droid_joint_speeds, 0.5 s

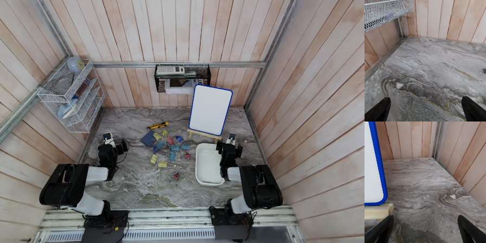R joints 3 86 18 48 25 3, 367 -356 97, 87 -38 -32, -37 -92 10, 95. L joints -2 89 20 51 -15 -5, 385 337 94, 92 23 -31, 24 -97 0, 94. Camera -115 -60 895, 63 -1 -78, -2 -100 0

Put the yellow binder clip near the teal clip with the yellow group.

[0.00, 0.00, 0.00, 0.00, 0.00, 0.00, 0.00, -0.51, -0.44, 0.17, -1.10, -0.25, -0.28, 0.28]
